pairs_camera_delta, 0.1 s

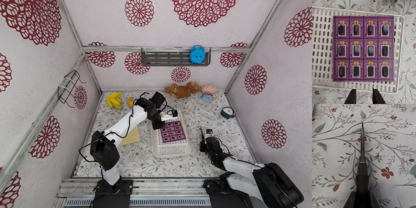R 329 254 916, 2 -17 98, 100 2 -1, 15. L 41 126 786, 42 52 74, 17 76 -63, 21. Camera 886, 1 -64 -77

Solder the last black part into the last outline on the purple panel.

R: position x=+3 y=+10 z=+2 rotation rx=-0.8 ry=+0.3 rz=-0.1 grip=-15 | L: grip=+1
